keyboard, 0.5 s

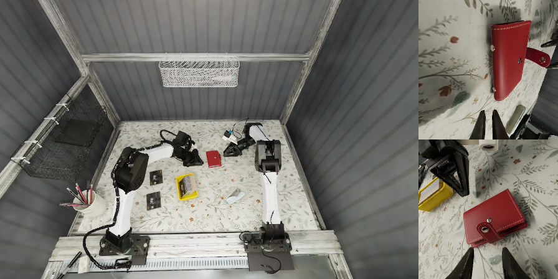R 90 837 570, -83 53 -18, 10 46 89, 30. L -51 850 516, 70 71 2, 71 -70 5, 10. Camera 886, 0 78 63, 100 1 0

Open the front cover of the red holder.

R> d2 f1 s4 k8 e5 l1 x5 L> a34 r12 s24 i6 e6 j3 z5
